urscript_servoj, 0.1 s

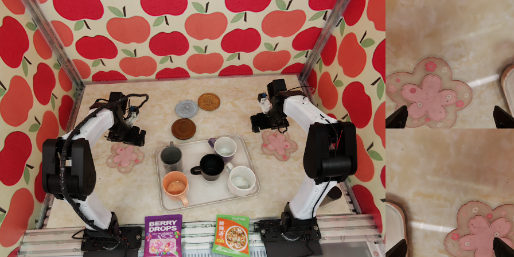R joints 2 103 75 -49 -4 -7, 378 -280 82, 21 6 -97, 17 -99 -2, 91. L joints -5 100 72 -53 5 10, 343 255 77, 13 -10 -99, -28 -96 6, 92. Camera -135 20 890, 54 -1 -84, -4 -100 -2
servoj([0.0336, 1.7994, 1.3098, -0.8548, -0.0619, -0.1271]) # right
rq_move(3) # right
servoj([-0.0939, 1.7521, 1.2580, -0.9324, 0.0909, 0.1816]) # left
rq_move(1) # left

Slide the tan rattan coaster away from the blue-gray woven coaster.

servoj([0.0980, 1.8293, 1.3265, -0.6959, -0.1042, -0.1012]) # right
rq_move(1) # right
servoj([-0.1095, 1.7937, 1.3191, -0.9126, 0.1701, 0.3307]) # left
